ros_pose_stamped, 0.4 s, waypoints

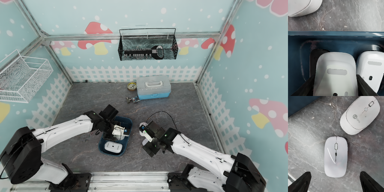R 171 -126 80, 21 22 -95, 73 -68 1, 83. L 235 85 71, 8 -28 -96, -97 19 -14, 62. Camera -53 -78 797, 63 0 -78, 0 -100 0
right_pose: {position: {x: 0.1706, y: -0.1261, z: 0.0803}, orientation: {x: -0.905, y: -0.397, z: -0.144, w: 0.059}}
right_gripper: {position: 0.0831}
left_pose: {position: {x: 0.2347, y: 0.0847, z: 0.0710}, orientation: {x: 0.621, y: -0.769, z: 0.137, w: 0.060}}
left_gripper: {position: 0.0617}

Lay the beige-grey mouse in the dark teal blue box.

right_pose: {position: {x: 0.1628, y: -0.1358, z: 0.0658}, orientation: {x: -0.915, y: -0.384, z: -0.113, w: 0.046}}
right_gripper: {position: 0.0833}
left_pose: {position: {x: 0.2280, y: 0.0903, z: 0.0500}, orientation: {x: 0.618, y: -0.774, z: 0.127, w: 0.061}}
left_gripper: {position: 0.0214}
